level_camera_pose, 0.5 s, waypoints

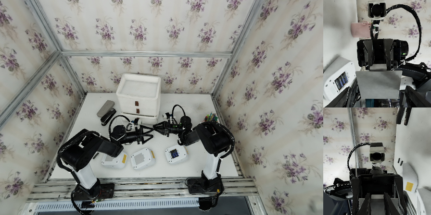R -16 721 442, -100 0 5, 0 100 -2, 17. L -34 720 405, 97 2 24, 3 -100 -2, 71. Camera 882, 3 77 64, 100 -3 0
R496680361400500505500600498017 L491680351597502524503400498071

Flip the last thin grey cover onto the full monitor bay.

R496680361400500504500600498011 L492680351597502524502400498071
